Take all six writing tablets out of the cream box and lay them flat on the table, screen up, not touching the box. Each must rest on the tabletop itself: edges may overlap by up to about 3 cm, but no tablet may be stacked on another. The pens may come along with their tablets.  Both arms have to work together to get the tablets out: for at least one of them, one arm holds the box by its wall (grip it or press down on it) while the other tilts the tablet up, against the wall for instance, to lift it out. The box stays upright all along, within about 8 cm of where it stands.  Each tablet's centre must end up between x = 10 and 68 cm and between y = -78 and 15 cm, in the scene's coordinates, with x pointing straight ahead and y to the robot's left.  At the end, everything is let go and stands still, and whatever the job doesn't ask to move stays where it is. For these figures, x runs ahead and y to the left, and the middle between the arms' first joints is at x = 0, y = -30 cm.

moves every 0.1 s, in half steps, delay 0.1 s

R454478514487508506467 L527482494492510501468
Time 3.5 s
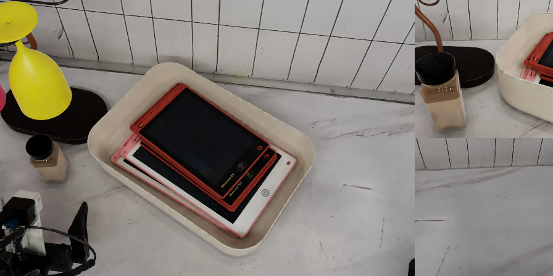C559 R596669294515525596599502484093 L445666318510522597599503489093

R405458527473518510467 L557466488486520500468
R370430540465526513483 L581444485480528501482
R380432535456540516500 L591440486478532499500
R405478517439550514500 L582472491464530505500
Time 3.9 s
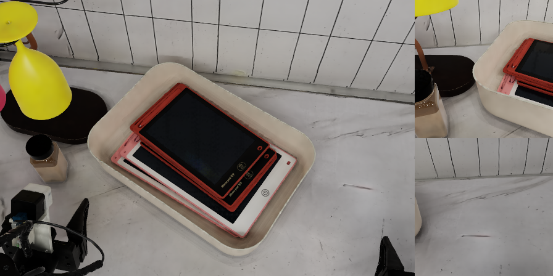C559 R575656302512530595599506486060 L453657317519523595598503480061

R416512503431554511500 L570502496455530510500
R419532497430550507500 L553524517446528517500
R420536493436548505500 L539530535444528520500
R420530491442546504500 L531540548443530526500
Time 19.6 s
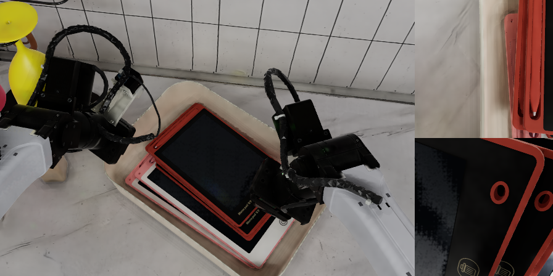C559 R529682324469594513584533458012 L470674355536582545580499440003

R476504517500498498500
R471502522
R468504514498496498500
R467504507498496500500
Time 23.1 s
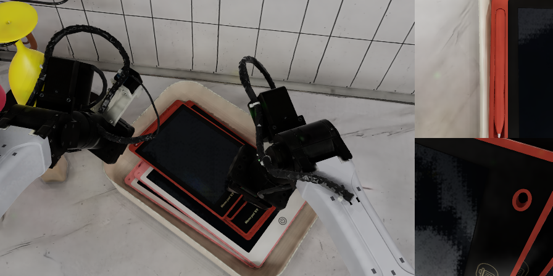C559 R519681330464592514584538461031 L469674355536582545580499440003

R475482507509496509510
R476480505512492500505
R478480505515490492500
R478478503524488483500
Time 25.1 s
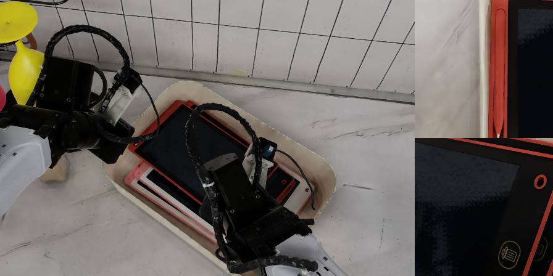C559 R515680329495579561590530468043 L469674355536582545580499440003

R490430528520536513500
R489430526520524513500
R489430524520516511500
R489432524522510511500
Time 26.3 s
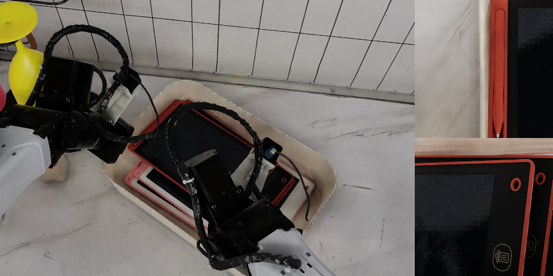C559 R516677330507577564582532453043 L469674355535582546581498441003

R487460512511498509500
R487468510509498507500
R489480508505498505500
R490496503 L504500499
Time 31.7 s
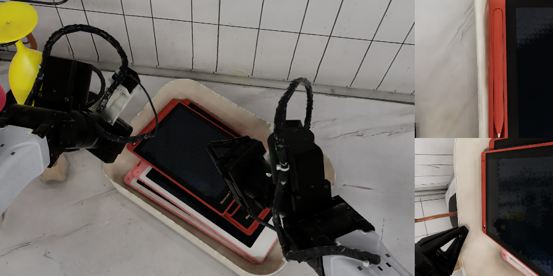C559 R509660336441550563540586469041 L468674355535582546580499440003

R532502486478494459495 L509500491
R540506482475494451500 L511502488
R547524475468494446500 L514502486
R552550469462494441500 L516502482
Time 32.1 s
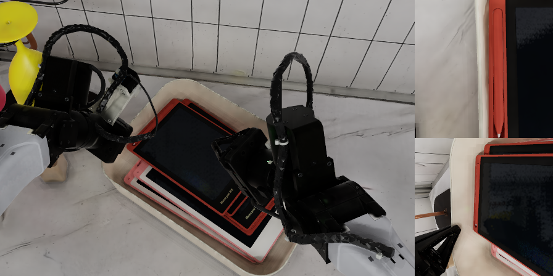C559 R511654336448561559554578467034 L468674355535582546580499440003

R555570462457494437500 L517502479
R559580456453496436500 L519502477
R560576451453496436500 L515502480
R562566451455496436500 L512502482
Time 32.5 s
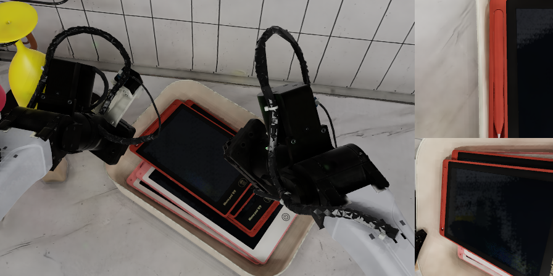C559 R516655335462577551570561462034 L470674355535581546580499441003

R548554453463496451500 L508502483
R534550455469496466500 L504502483
R522546457475498479500 L504502483
R512536468482498486500 L504502483
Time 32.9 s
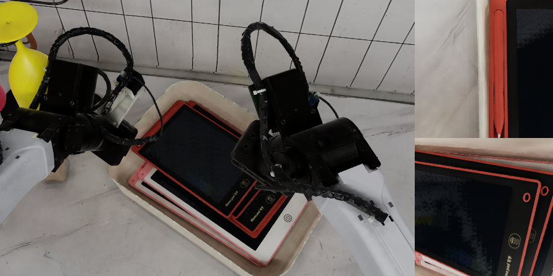C559 R523659332480590540582538456034 L471674354535581546580499440003

R505528479488500489500 L504502483
R502526484491500491500 L504502483
R500522488493500493500 L504502483
R499518492494500497500 L504502483
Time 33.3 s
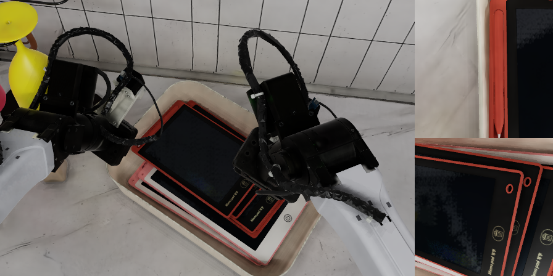C559 R525661330483592536583533455034 L471674354535581546580499440003

R500510498 L504502483
L504502483
R499494504 L504502483
R501490504 L504502483
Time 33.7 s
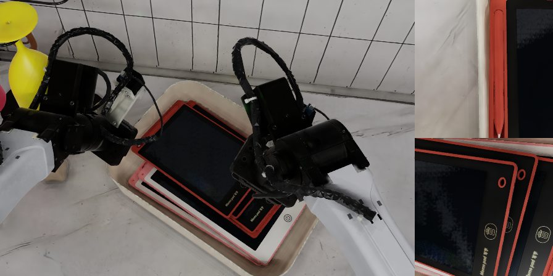C559 R524664329485593532584530454034 L471674354535581546580499440003

R500492502 L504502483
R500492502 L504502483
R500494502 L504502483
R500494502 L504502483
R500494502 L504502483
R498494502 L504502483
R500494502 L504502483
R499532504490488515478 L504502483
R497572506479476527478 L504502483
R497600505472472530488 L504500483
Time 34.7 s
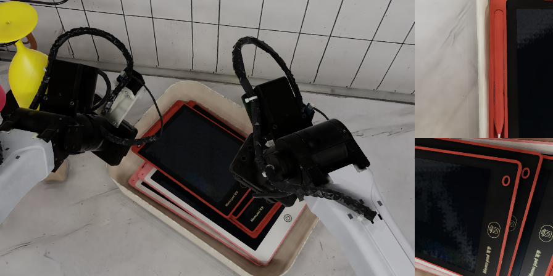C559 R524664329481593532584532456019 L471674354535581546580499440003

R500628502465472527500 L504502483
R491610495472478518500 L504502483
R482572488484484512500 L504500487
R479526483493488509500 L503500492
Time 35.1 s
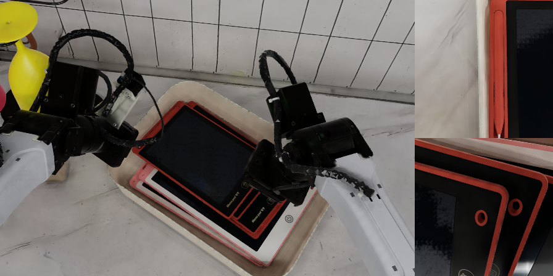C559 R527681332470594518583535457013 L471674354535581547581499441003

R482508484497490506500 L499500494
R486508484497492505500 L499500492
R488508484494492503500 L499500494
R488508484494492503500 L499500494
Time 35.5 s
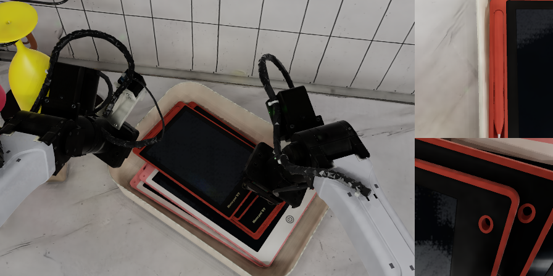C559 R526682332467593517583537459013 L471674353535581547581499441003

R490508483494494503500 L499500494
R490508485494494503500 L499500496
R492508487494496501500
R494508487
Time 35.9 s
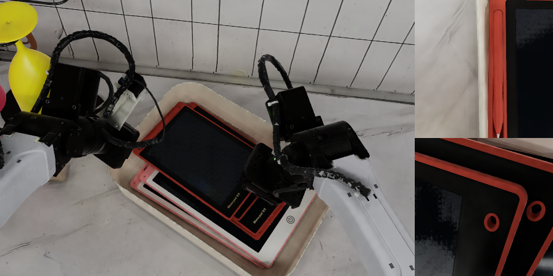C559 R525682331466593516584538460013 L471674353535581547581499441003

R496508488
R497508490
R497508490
R497506492
R497506492
R497506494
R497506496
R497506496
R497504496
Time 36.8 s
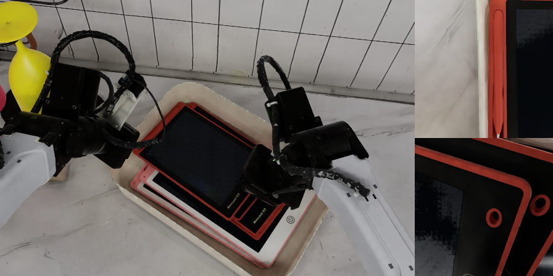C559 R524682330465593515584538461013 L471674353535581547581499441003

R500504500
R502504502
R503504504
R507506507
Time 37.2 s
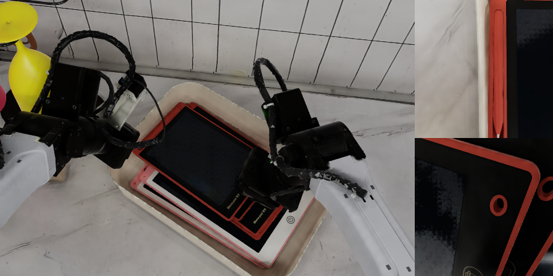C559 R523682329465593513584537461013 L471674353535581546581499441003

R507506509
R498502514504500501500
R489502522505498503500
R485500522505496507500
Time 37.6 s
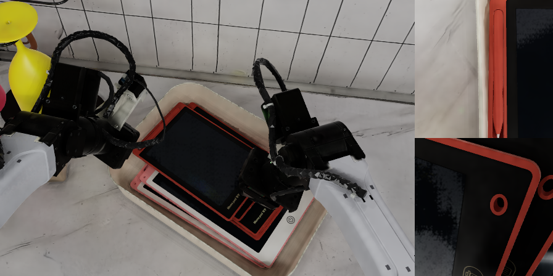C559 R523682329465593512584537461013 L471674353535582546581499441003

R483500524510494511500
R481500523512494511500
R481500523512494511500
R481500523512496511500
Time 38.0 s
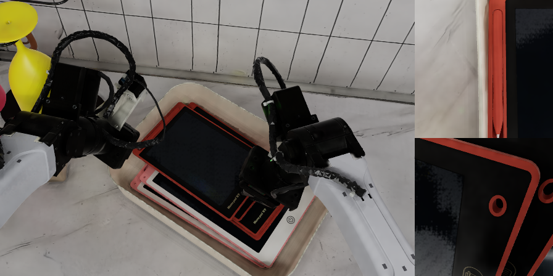C559 R523682329465593511584537461013 L471674353535582546581499441003

R481500523511496509500
R481500523511496509500
R483500523511496509500
R483500523511496509500
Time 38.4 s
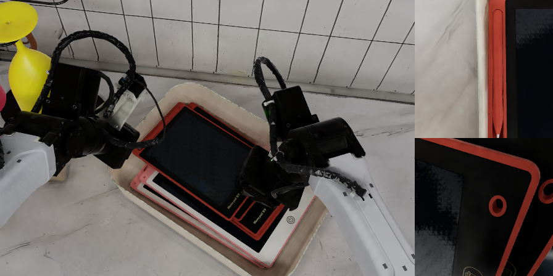C559 R523682329464593511584537461013 L471674353535582546581499441003

R483500523511496509500
R481500523511496509500
R483500523511496509500
R483500523511496509500
R481500523511496509500
R483500523511496509500
R479492521511496509500
R474484520511496509500
R471480522514494512510
R465476523514492516510
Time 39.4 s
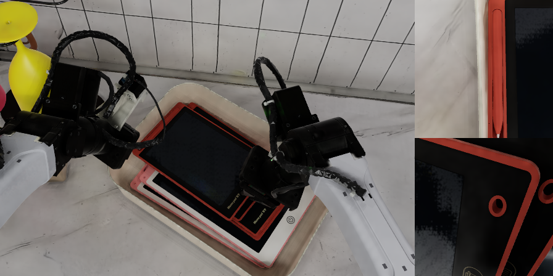C559 R523682329464593511584537461014 L471674353535582546580499441003

R465476525516492516517
R467474523516494516512
R469476522516494512516
R474478520517494508510
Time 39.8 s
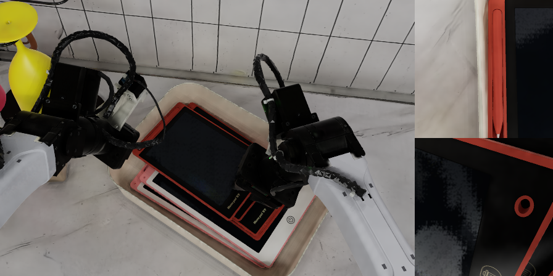C559 R521680330460591512583542462035 L471674353535582546580499441003

R476476517518490502506
R478476515522488495500
R478472515533486489500
R476468515543486486500
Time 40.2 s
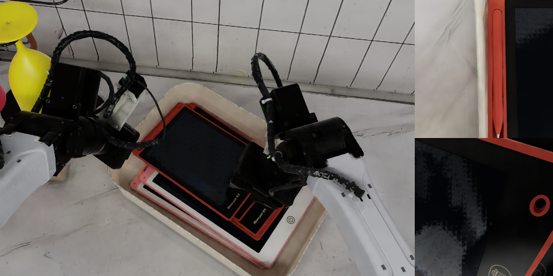C559 R520680330460591513584542465043 L471674353535582546580499441003

R476466517551488487500
R479462521555488490500
R481458527560492494500
R484456530560494496500
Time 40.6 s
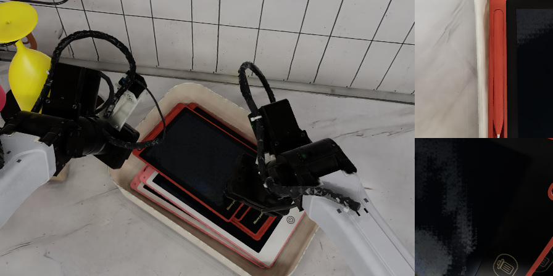C559 R519680328466591524589539476043 L471674353535582546580499441003

R484454532562496498500
R484452532563498500500
R486450534563502502500
R486448534561506502500
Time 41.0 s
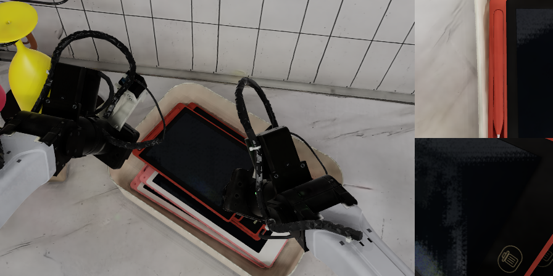C559 R519680327469586540591539486043 L471674353535582546580499441003

R487444538551520501500
R487442540541534503500
R488440542531546504500
R488434542527552508500
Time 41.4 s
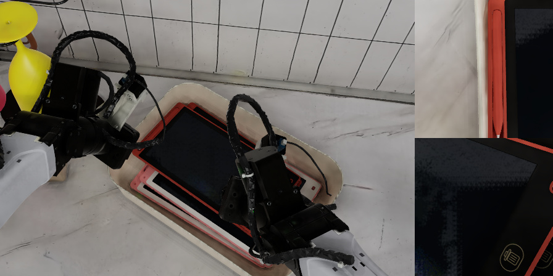C559 R518680328478580556592536485043 L471674353535582546580499441003

R490432544526554511500
R490430544524552511500
R490428542524544513500
R490428542526538513500
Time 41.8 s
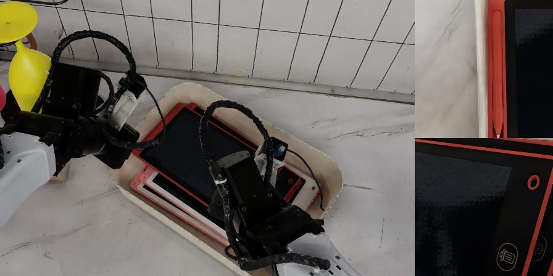C559 R518680329494580560588533466044 L471674353535582546580499441003

R489428540526526515500
R489428538526518515500
R487430538526512515500
R487430538526510513500
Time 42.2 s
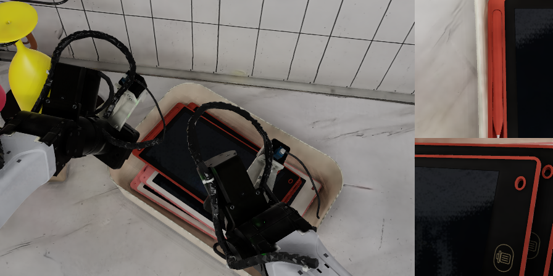C559 R519679329500579561585532458044 L471674353535582546580499441003

R487430536526508513500
R487432536526506513500
R487434536524506513500
R487436536524504513500
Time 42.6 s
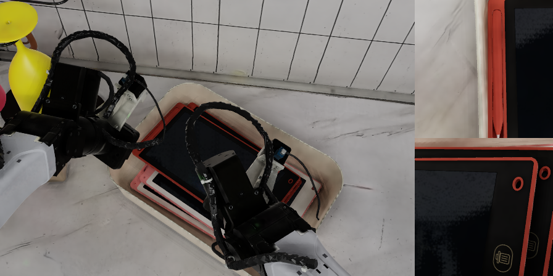C559 R519679329502579562584533456044 L471674353535582546580499441003

R486438534522502513500
R484444530522500513500
R482448529520500513500
R482448529520498513500
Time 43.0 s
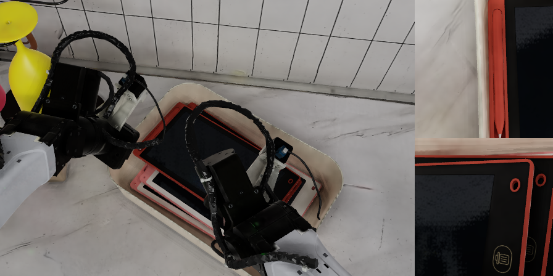C559 R519678330503578563583533455044 L471674353535582546580499441003

R482450529520498513500
R482450529520498513500
R482450529520498513500
R481450527520498513500
R481450527518498514500
R481450527518498514500
R481452527518498514500
R481452527518498514500
R481452527518498514500
R481452527518498514500
R481452527518498514500
R481452527518498514500
R481452527518498514500
R481452527518498514500
R481452527518498514500
R500500500500500500500
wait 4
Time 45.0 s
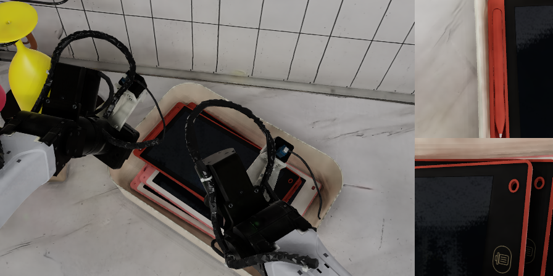C559 R520677330504577563583533455044 L471674353535582546580499441003

R493486507505498503500
R488474514509498509500
R483462521514498510500
R477452527518496514500
R477452527518496514500
R479454525518496514500
R479454525518496514500
R479454525518496514500
R479456525518496514500
R479456525518496514500
R479458525518496514500
R479458525518496514500
R479458525516496514500
R481458525516496514500
R481458525516496514500
R479458523516496514500
R481458525516496514500
R481458525516496514500
R481458523516496514500
R500500500500500500500
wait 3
R493490509506506503500
R486480518511512507500
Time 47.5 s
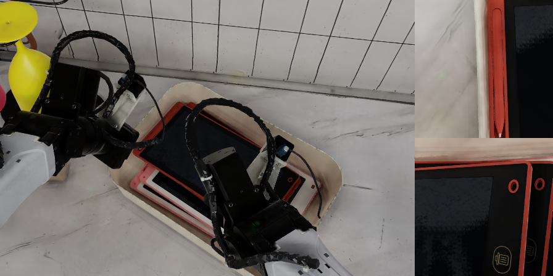C559 R519676330504577564583534455044 L471674353535582546581499441003

R483466521518514512500
R476460519523512517500
R472460520526516527500
R471454522529520534500
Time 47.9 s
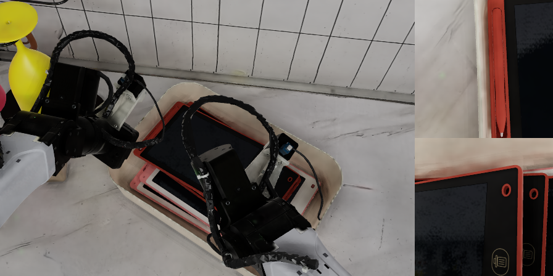C559 R520673332508574567579536450044 L471674353534582546581499441003

R467446523532514544500
R465440523531508550500
R475458509521502537500
R500504488500500516500
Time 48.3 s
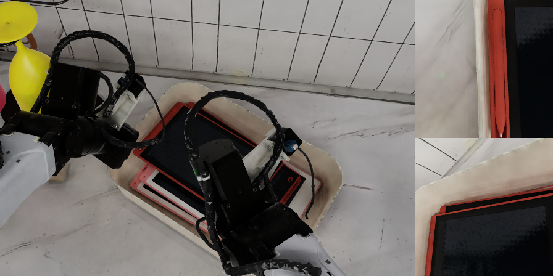C559 R514661338498560580564562455044 L471674353535582546581499441003

R515550476484500498500
R520578469476500489500
R524584466472500486500 L496500501
R526586466472500486500 L496500501
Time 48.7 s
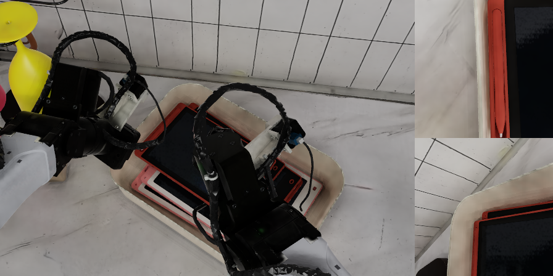C559 R512654340493553585558571460044 L472674352535582546580499440003

R524576468474498485500 L496500501
R523562475478500487500 L496500501
R518540481485500490500 L496500501
R511524488491500493500 L496500501
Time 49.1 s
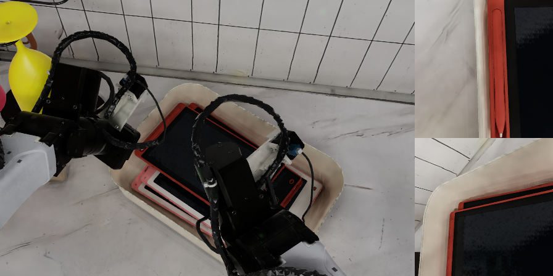C559 R513661336494559580561566456044 L472674352535582546580499440003

R507518493493500495500 L496500501
R506510497 L496500501
R504504499
hold
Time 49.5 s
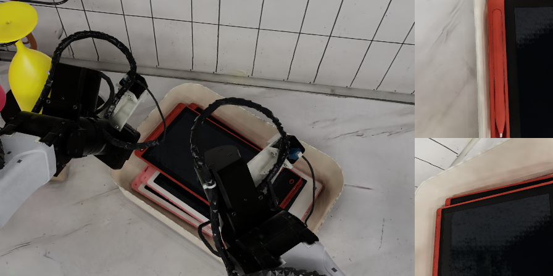C559 R514664335496562578562563453044 L472674352535582546580499440003

hold
hold
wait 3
R510500497487490496489
R519500491473480494489
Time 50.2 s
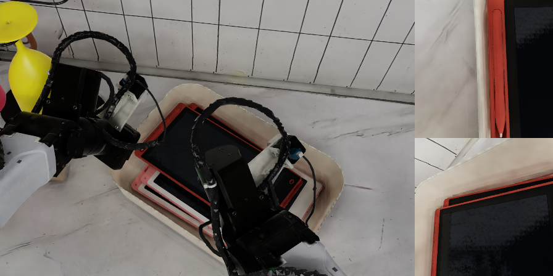C559 R515664335496563577563562453042 L472674352535582546580499440003

R528496486460470491494
R530490482454466490500
R526502472448462489500
R521524461444458485500
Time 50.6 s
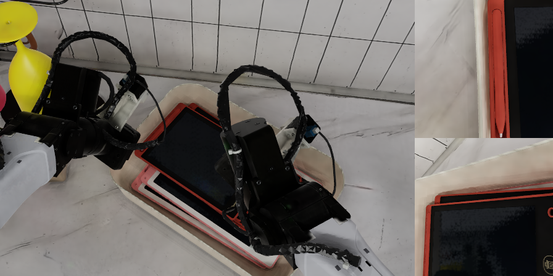C559 R521659336490573567568554451034 L472674352535582546580499440003

R522544451437456482500
R525554444433456481500
R519548447447468485500
R513542448460478489500
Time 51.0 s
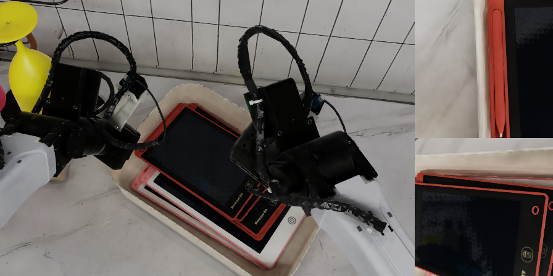C559 R524658335484586548579541454034 L472674352535582546580499440003

R505538451473486492500
R494524471483490496500
R492518485490494499500
R492516489494496499500
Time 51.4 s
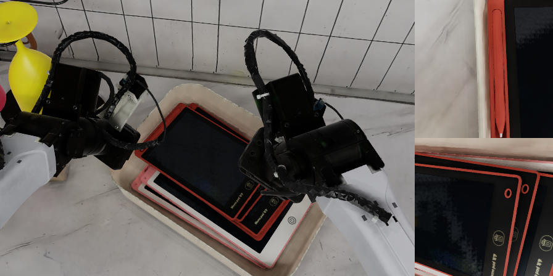C559 R527661330484592536583532454034 L472674352535582546580499440003

R491514493
R494510497
R494510497
R496508499
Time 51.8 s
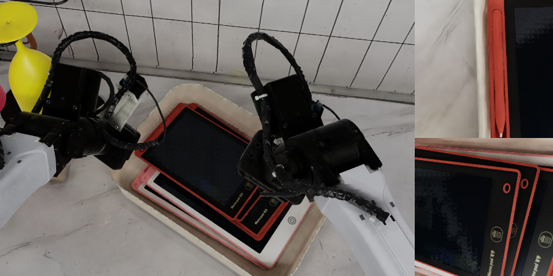C559 R526662329484593534584531455034 L472674352535582546580499440003

hold
R500496500
R500496502
R500496502
R500496502
R500496502
R500496502
R500496502
R500496502
R500496500
R500536500487488512478
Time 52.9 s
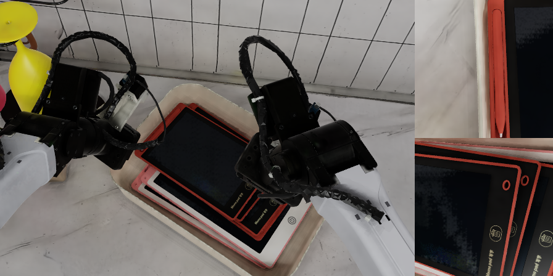C559 R526664329484593534584530455034 L472674352535582546580499440003

R500576498475476522478
R502602498467472523488
R508618499463474521500
R505590493472482516500
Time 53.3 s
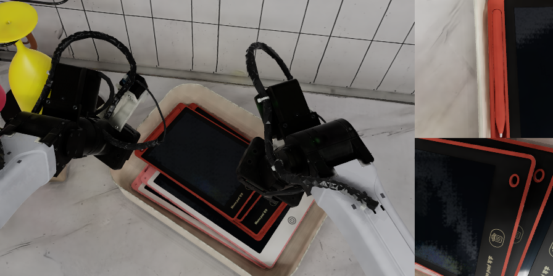C559 R524670329475593525585533459012 L472674352535582546580499440003

R498554484483488510500
R496516482493492507500
R494506485497494505500
R496506486494496503500
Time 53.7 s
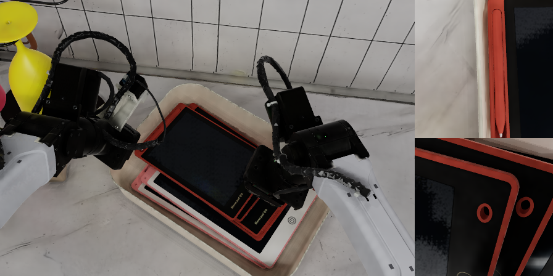C559 R526682330469594515585534461012 L472674352535582546580499440003

R498506486494496503500
R498506486494498501500
R498506486494498501500
R500506488494498501500
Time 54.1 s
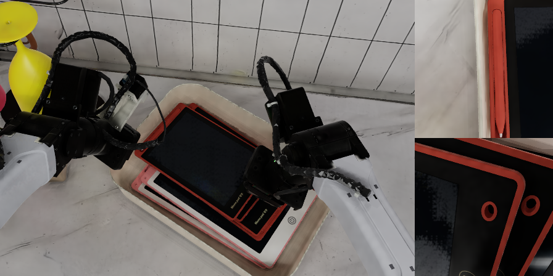C559 R526682330468594515585535462012 L472674352535582546580499440003

R500506488494498501500
R500506488
R503504490
R503504490
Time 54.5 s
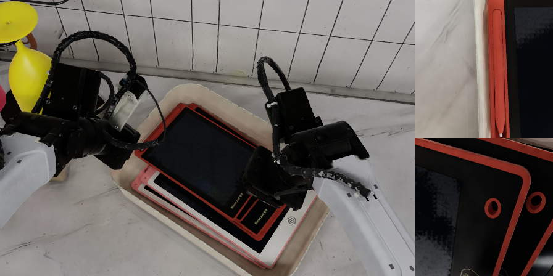C559 R526682330467593514585536462012 L472674352535582546580499440003

R503504494
R503504494
R503504494
R503504495
R503504495
R503504495
R503504495
R503504495
R503504495
R504504497
R504504497
R504502497
R504502497
R502502498
hold
